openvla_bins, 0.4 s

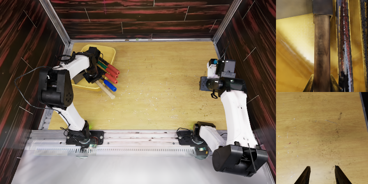R 345 -44 757, 6 -9 99, 100 7 -6, 39. L -266 -73 920, -12 34 93, 77 -56 30, 24. Camera 829, -2 -48 -88

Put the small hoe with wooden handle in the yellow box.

128 128 128 128 128 128 116 128 128 128 128 128 128 0
